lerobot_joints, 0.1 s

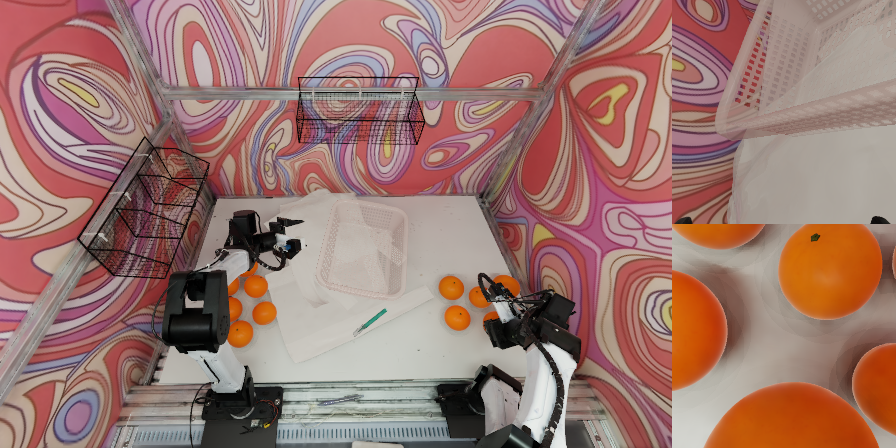R joints -37 41 32 -56 -14 -50, 162 -379 97, 48 -5 -87, 22 -96 17, 62. L joints -1 100 58 8 56 85, 430 168 164, 47 -83 -31, -63 -7 -78, 74. Camera -119 65 881, 63 -1 -77, -1 -100 0
{"right_j1.pos": -37.3, "right_j2.pos": 41.0, "right_j3.pos": 31.9, "right_j4.pos": -56.2, "right_j5.pos": -14.3, "right_j6.pos": -50.3, "right_grip.pos": 66, "left_j1.pos": -0.5, "left_j2.pos": 100.4, "left_j3.pos": 58.0, "left_j4.pos": 7.7, "left_j5.pos": 56.1, "left_j6.pos": 84.6, "left_grip.pos": 79}

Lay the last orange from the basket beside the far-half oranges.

{"right_j1.pos": -39.7, "right_j2.pos": 42.2, "right_j3.pos": 21.4, "right_j4.pos": -41.6, "right_j5.pos": -15.6, "right_j6.pos": -50.9, "right_grip.pos": 59, "left_j1.pos": -0.8, "left_j2.pos": 109.6, "left_j3.pos": 63.0, "left_j4.pos": 20.6, "left_j5.pos": 68.2, "left_j6.pos": 99.9, "left_grip.pos": 80}
